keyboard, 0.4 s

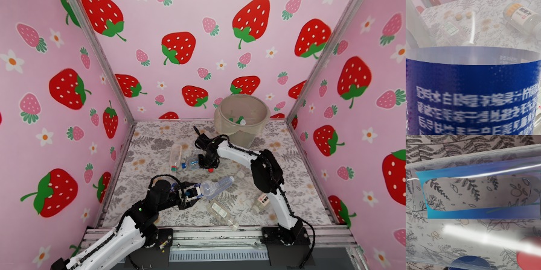R -4 830 452, -28 96 4, 95 28 12, 29. L -34 715 270, 82 39 42, 29 35 -89, 56. Camera 883, -1 77 64, 100 1 0

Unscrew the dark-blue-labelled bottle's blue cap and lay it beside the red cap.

R> f11 s1 x17 L> x3
